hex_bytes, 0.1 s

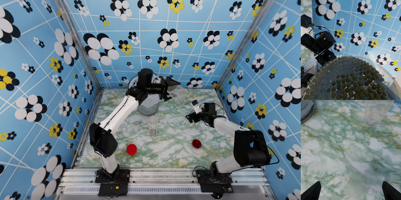R 313 791 510, -32 71 63, 89 1 45, 92. L 138 474 462, 99 13 6, 11 -98 18, 74. Camera 881, 0 77 64, 100 0 0

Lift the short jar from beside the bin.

88985B8467FC89D8050008027FC80880B79A814A38
